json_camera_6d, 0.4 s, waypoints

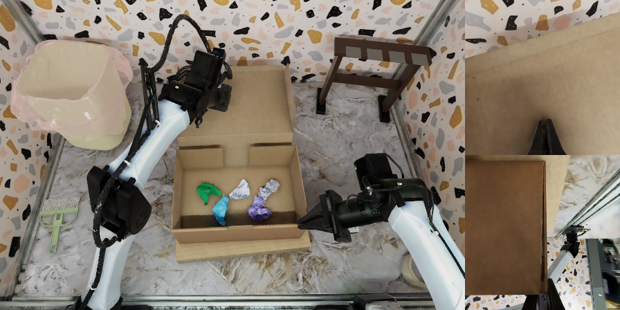R 162 156 687, -78 32 53, 3 87 -49, 8. L -40 -174 855, 22 -24 95, 95 26 -15, 0. Camera 850, 0 -48 -87
{"right": {"position": [0.162, 0.156, 0.687], "rotation": [0.619, 0.363, 0.696, 0.035, 0.873, -0.486], "gripper": 0.008}, "left": {"position": [-0.040, -0.174, 0.855], "rotation": [0.210, -0.934, -0.288, 0.953, 0.261, -0.153], "gripper": 0.000}}

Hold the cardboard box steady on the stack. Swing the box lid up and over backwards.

{"right": {"position": [0.162, 0.156, 0.687], "rotation": [0.619, 0.364, 0.696, 0.034, 0.873, -0.486], "gripper": 0.000}, "left": {"position": [-0.046, -0.121, 0.911], "rotation": [0.254, -0.966, -0.052, 0.954, 0.259, -0.152], "gripper": 0.000}}
